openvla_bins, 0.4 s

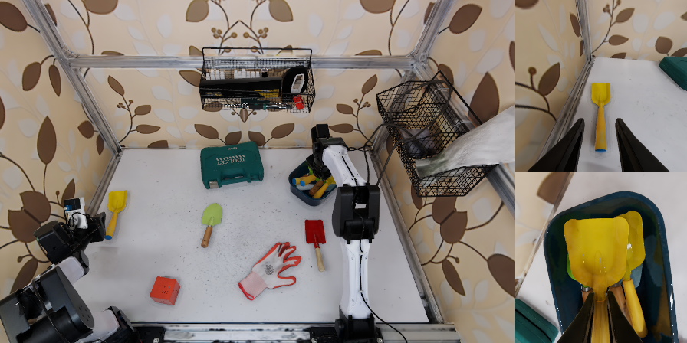R 238 2 1052, 16 30 94, 56 76 -34, 17. L -516 144 880, -10 -45 89, 99 -10 6, 46. Camera 889, -1 -64 -76

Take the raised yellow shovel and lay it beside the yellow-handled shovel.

128 119 121 135 128 128 0 128 128 128 128 128 128 127
